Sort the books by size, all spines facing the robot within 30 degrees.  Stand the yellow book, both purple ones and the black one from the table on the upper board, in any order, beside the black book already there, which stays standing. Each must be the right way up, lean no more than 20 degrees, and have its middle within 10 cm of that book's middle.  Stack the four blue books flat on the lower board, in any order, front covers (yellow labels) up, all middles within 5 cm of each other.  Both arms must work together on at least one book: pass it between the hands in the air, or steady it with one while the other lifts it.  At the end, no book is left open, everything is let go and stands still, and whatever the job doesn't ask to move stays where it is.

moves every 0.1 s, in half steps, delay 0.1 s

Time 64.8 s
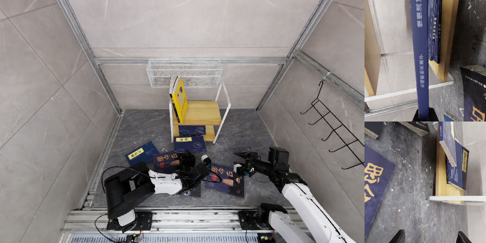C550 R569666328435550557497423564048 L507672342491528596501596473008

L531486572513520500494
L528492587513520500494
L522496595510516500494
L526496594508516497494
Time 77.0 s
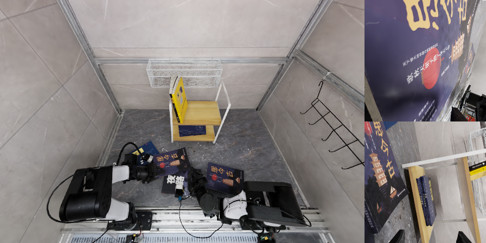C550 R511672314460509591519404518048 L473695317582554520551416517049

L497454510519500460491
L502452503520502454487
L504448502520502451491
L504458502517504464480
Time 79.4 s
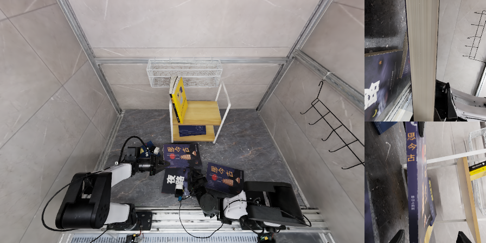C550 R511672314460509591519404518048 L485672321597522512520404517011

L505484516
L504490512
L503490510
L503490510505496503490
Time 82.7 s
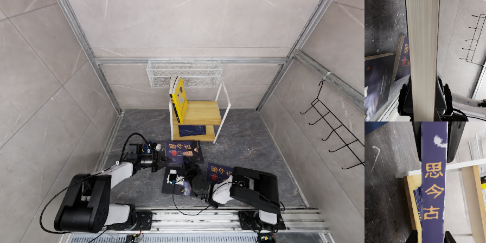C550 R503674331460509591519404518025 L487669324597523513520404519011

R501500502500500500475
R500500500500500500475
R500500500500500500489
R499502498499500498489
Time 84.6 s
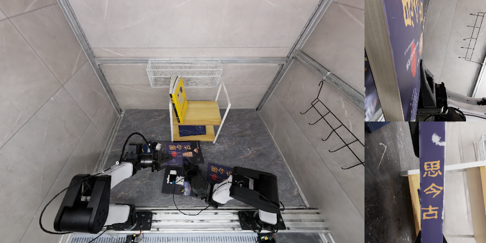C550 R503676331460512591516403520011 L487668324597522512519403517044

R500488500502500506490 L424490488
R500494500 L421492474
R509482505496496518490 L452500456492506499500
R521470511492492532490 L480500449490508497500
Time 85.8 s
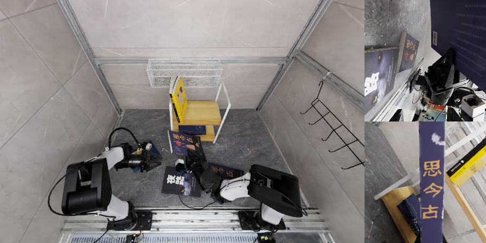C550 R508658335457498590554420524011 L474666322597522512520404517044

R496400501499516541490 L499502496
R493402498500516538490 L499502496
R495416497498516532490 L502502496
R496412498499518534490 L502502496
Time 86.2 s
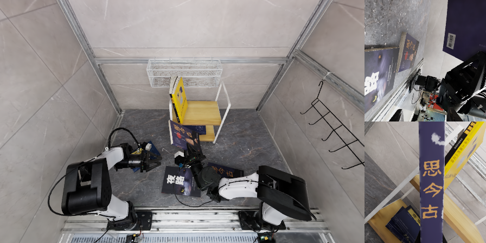C550 R506643336465489593571432518012 L474666322597522512520404518044

R497406500500520536490
R498416501500518533490
R500414503500518536490
R501416504500516538490
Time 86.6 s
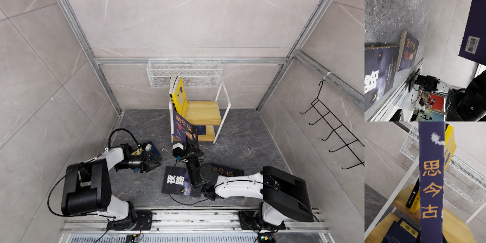C550 R505630337477482596583445509012 L474666321597522512520404519044

R500432503500512533490
R501434507501510537490
R501442512500510538490
R505444522499508544490
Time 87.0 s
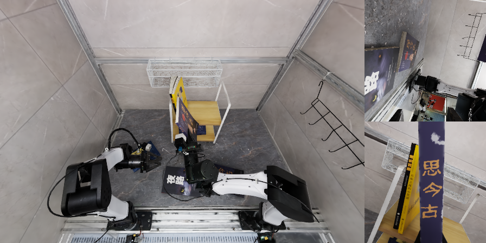C550 R506618338489476597593463501012 L474666322597522512520404518044

R509446531497506548490
R509468554497504538490
R505488577495504527490
R494508566495502509490
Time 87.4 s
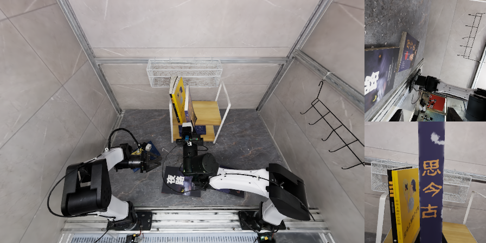C550 R510608343501473596599488495012 L474666322597522512520404518044

R479522570493498498490
R471526574494496492490
R469522583495496491490
R471522592497496490490
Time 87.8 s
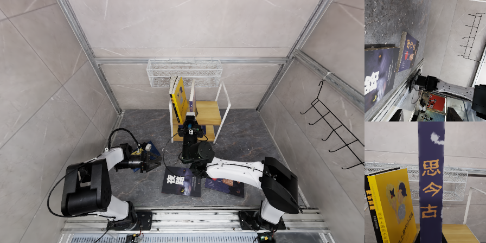C550 R512609355509475596599495490012 L474666322597522512520404518044

R470524595497496487490
R466522586497492487490
R460528578496492488490
R455532566497492490490
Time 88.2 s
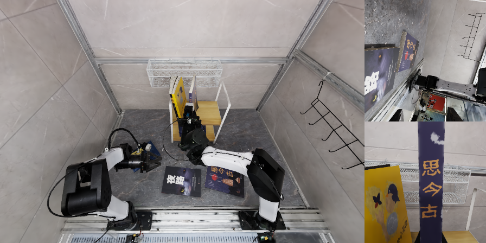C550 R512611369513475596599495485012 L474666322597522512520404518044

R455530553497490490490
R457534542497490490490
R460530534495492491490
R464522529497492492490
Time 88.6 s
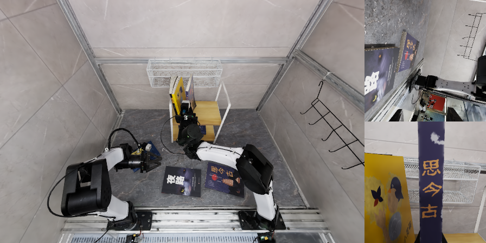C550 R509616377514475596598493484012 L474666322597522512520404518044

R466518524497492492490
R472514520497492492490
R471516515497492492490
R469518512497492492490
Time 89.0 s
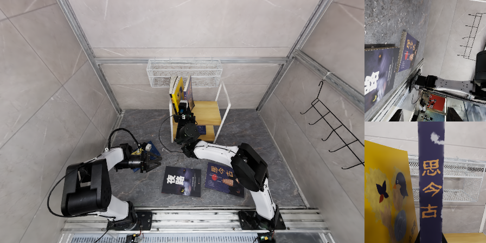C550 R507618379514475596598493484011 L474666322597522512520404518044

R467520510497492492490
R466522509497492492490
R469516506498492494490
R474510505498492494490
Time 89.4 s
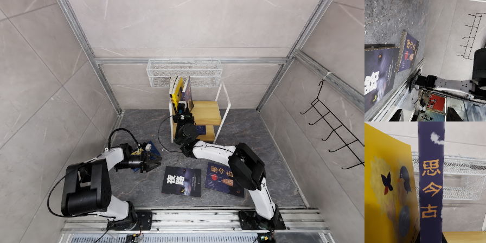C550 R506620380514475596598492484011 L474666322597522512520404518044

R478504505499492496490
R481500505499492496490
R480500503499492496490
R480500503499492496490
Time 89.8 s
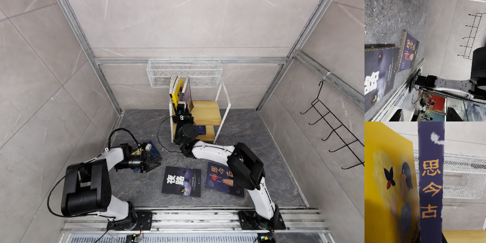C550 R505621381514476596598492484011 L474666322597522512520404518044

R482502504499492496490
R484506502498494494490
R488510501498496494490
R493508501
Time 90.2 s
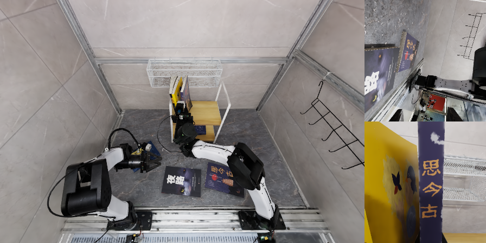C550 R504620381511475596599491486011 L474666322597522512520404518044

R496504501
R496504501
R496504501
R497504500
R497504500
R497504500
R497504500
R497504500
R497504500
R497504500
R497504500
R500504500499500498509
R503506500
R507506499499500498514
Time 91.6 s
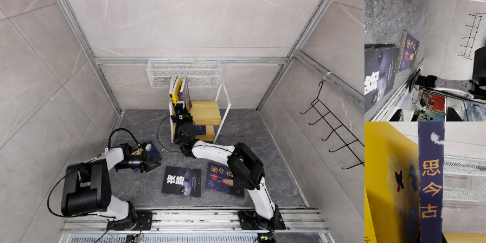C550 R503620381511475596599490487012 L474666322597523512520404518044

R509508498499500498507
R505514471
R501520440
R504522415494504499500
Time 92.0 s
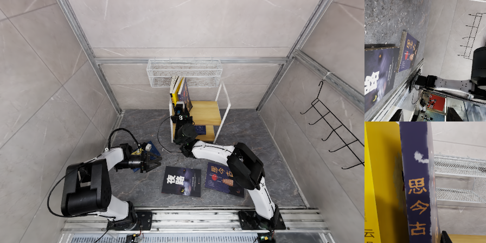C550 R503622380508474596599490489019 L474666322597523512520404518044

R507506400497506502500
R517502400495506497500
R527510405490506487500
R538512429489510486500
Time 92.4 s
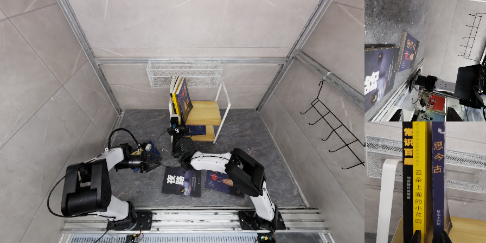C550 R497628366501476597599483495018 L474666322597523512520404518044

R546514438486512483507 L509508505501504512507
R546522438485510478507 L519516511504508525507
R543526441485510478500 L521518514505508529500
R536532436482508474500 L523524520506508533507
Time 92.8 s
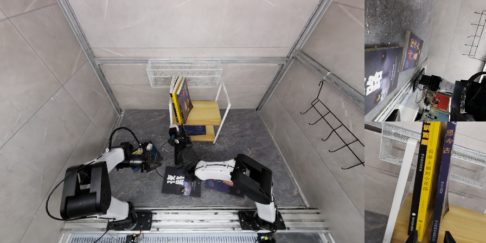C550 R498632357496481598596473499025 L475667322596526511524405517050

R535538434481508469500 L520530525506504536507
R538538439482510471500 L517528528506504533500
R537540437481510469507 L519524534510504535506
R539546436481510466507 L518522539513504538506
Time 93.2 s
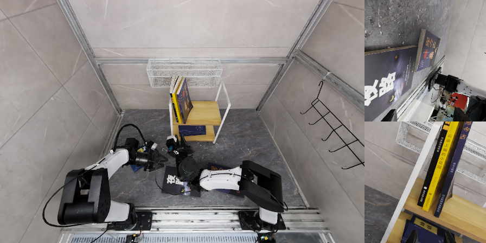C550 R497639345488489599591459506025 L479670322591541505540410514056

R541544442482510468500 L518516539514504537500
R541546439482510468500 L518516542517502538507
R544548440482510468500 L518518542515502539507
R545544444484512470500 L518514542516502536500
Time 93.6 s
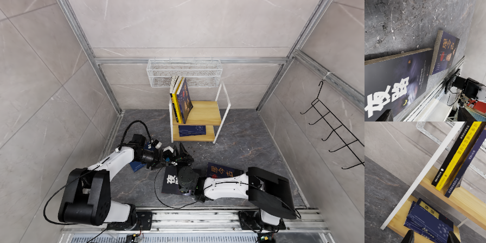C550 R496647334481500598581444516031 L483675323581559501558419508066

R545546441485512468507 L518514545516502536507
R547548440486512466507 L519520546517500538507
R551546445487512467500 L518524542513500536500
R554546442487512464500 L519526541514500537507
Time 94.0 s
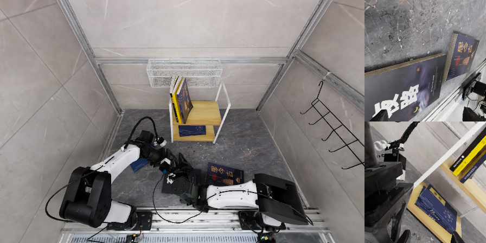C550 R495653325477511597572435524038 L486676326571570502570429501074

R554546442489512463500 L519526544513500538507
R552536449492512468500 L519524544513498536500
R547528447495512468506 L519526544511498537505
R547528447496512465507 L518528539511496540505
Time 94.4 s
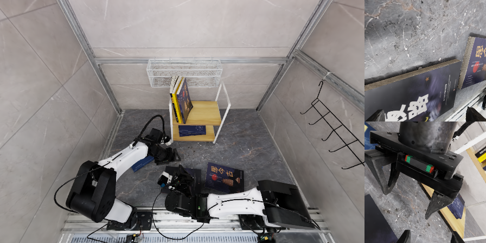C550 R496664312476526593556425536039 L490680328556583502583444494081

R545526454497510467500 L519526536510496538500
R546538451499508463500 L519528534508496539500
R549548449498506458500 L516530533507496541500
R544544452499504460500 L515530532506496536500
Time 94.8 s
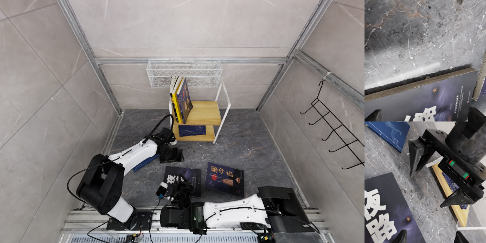C550 R497670302478537590545421543044 L494684330540592503591461490085

R542540449499502460500 L515532526503494539500
R542538449498500458500 L516534523502494542500
R536532456499500463500 L516530520501494537500
R537534453499498460500 L514534517498494540500
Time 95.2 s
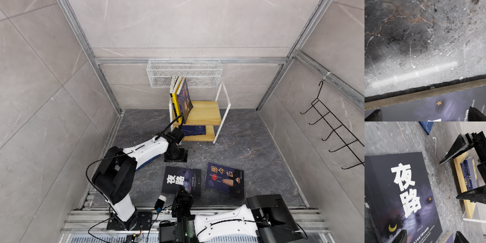C550 R497679291482547586529419551044 L498688332523597502597477488085

R536532456500498462500 L508534514495492539500
R533528458501496463500 L510534513495494539500
R534512478505498471500 L505526509498494530500
R531506488507498474500 L497516505501494520500
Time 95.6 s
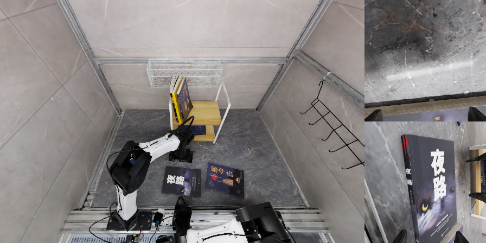C550 R498686282486556582516420557044 L500692333508600500599492488085

R528500493507500477500 L493510508501492512500
R524502491510498477500 L496508511503494508500
R524502491511496479500 L500508513504494505500
R526498497512496480500 L503508513504496505500
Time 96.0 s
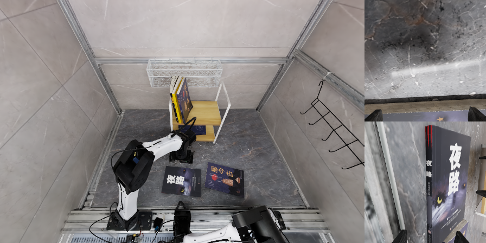C550 R499690276490561578508422562044 L500693332502600498599498489085

R524494501512498483500 L504508512504496505500
R521492504513498484500 L502506509
R518492504513498484500 L502502503
R521494504515496483500
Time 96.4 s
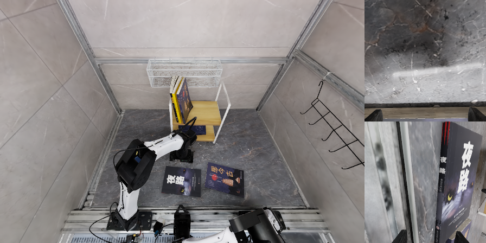C550 R499692273491563577504423564044 L500694334500600499600500491085

R522490508514498486500
R521486514516498488500
R519482518517498489500
R518480519518498491500
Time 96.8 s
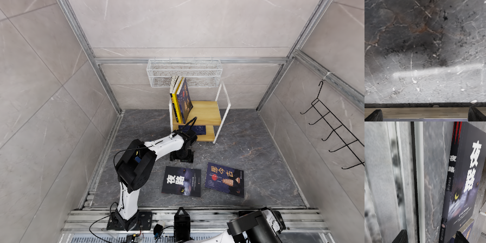C550 R500693271493565576501424565044 L500694334499600500600501491085

R519480521518498491500
R519480521518498491500
R516482520517498492500
R511484517516498495500
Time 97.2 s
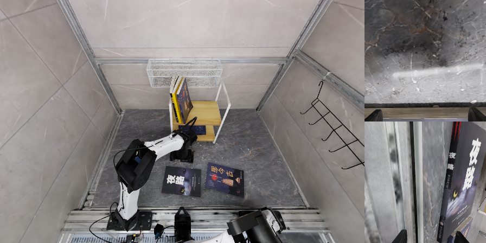C550 R501693272494564577499423564044 L500694334499600500600501491085

R507488515513498497500
R503492510509498498500
R502496506
R502500503
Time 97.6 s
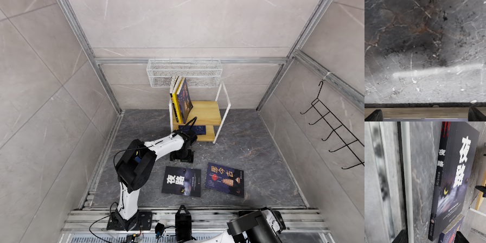C550 R502691273495560580498420560044 L500694334499600500600501491085

R504502502
hold
hold
hold
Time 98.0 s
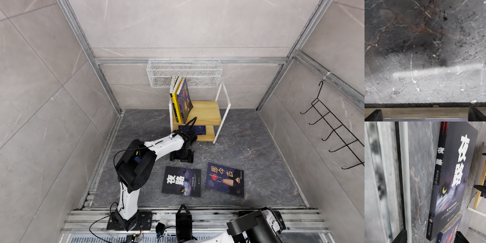C550 R502691274495559581497419559044 L500694334499600500600501491085

hold
R497520500 L499522498
R497538502 L496542495499502498500
R496542511 L495546494
R494540518 L493544491
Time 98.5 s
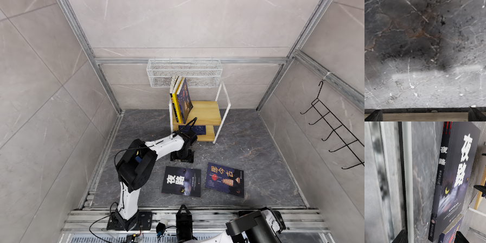C550 R503693274495559581496419559044 L500696335500600500600500491085

R489528524 L495528494
R486520531 L496514495
R486518534 L492512481
R488520533 L490512467
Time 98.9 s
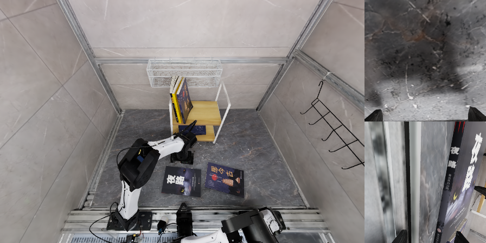C550 R503697277495558581495419558044 L500700335500600501600500491085

R489518521 L484510451497496500500
R487512510495500504500 L484500444499488498500
R488508501494500505500 L482494438499480498500
R487508500494500505500 L478494436499476498500
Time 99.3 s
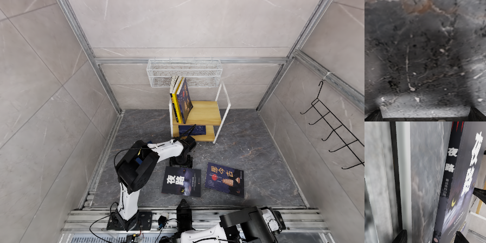C550 R503698281496557582495418557044 L499702329500600500600500492085

R487508500494500505500 L477494439499474498500
R487508500494500505500 L477494439497472500500
R487508500494500505500 L483494442497474500500
R487508500494500505500 L485494446497474500500
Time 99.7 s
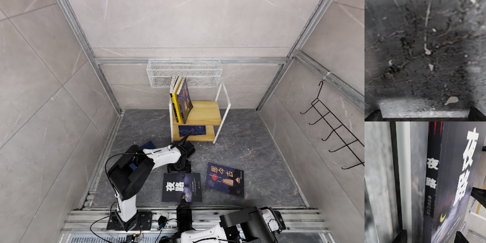C550 R503698281496557582495418557044 L496702321499600501600501502085

R487508500494498505500 L486494447496476498500
R487508500494500505500 L486494447496478498500
R488508501494500505500 L486494447496480498500
R488508501494500505500 L488494446496480498500
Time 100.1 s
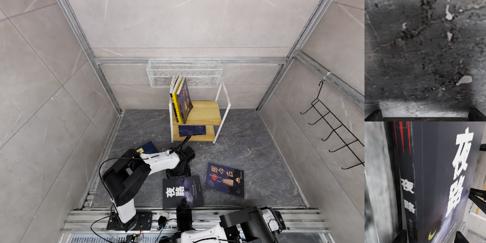C550 R503698281496557582495418557044 L495702315499600502599501511085

R487508500494500505500 L490494455496484498500
R488508501494500505500 L491498459492488499500
R488508501495500507500 L490500465489492499500
R488510501495502507500 L490500465489494499500
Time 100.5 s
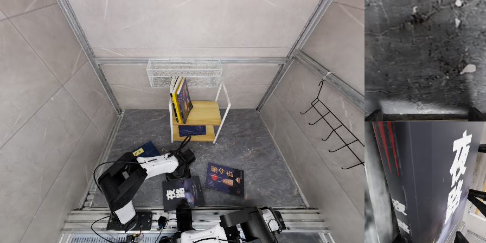C550 R503698281496557582494418557044 L495701314499600505599500516085

R489496499495502507500 L490500465489494499500
R490484497495502507500 L490500465489494499500
R489474496498502507500 L492500468489496499500
R491466495501500504500 L495500474490498500500
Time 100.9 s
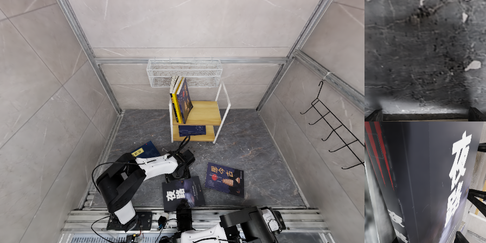C550 R503698281496557582494418557044 L495701312500600504598499519085

R489460493508500504500 L495500481491500502500
R489456496514500504500 L495502484493502501500
R490452500521500504500 L494502489494502502500
R491454505525500503500 L496502495
